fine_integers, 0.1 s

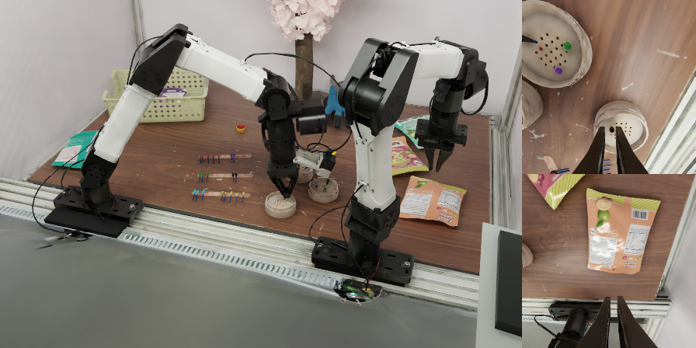R 204 -415 139, 4 1 -100, 1 -100 -1, 11. L 144 -104 45, 1 -11 -99, -98 -21 1, 14. Camera -916 -390 828, 79 26 -56, 31 -95 0
20385,-41478,13940,-31356,-95,-607,1107,14381,-10402,4462,23764,-19222,1215,1369

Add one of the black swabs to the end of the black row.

20384,-41452,13949,-31361,-97,-624,1122,14345,-10310,4110,23777,-19209,1000,1500
